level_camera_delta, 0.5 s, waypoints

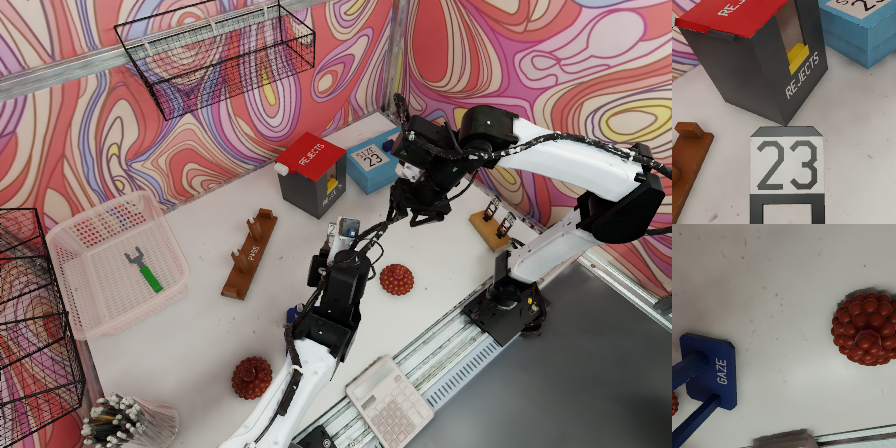R 128 568 414, -35 94 1, 93 34 12, 50. L -13 602 369, -9 38 92, 97 25 0, 27. Camera 805, -1 81 58, 100 1 0

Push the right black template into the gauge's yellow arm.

R500500500500500500501 L593488478542492505473
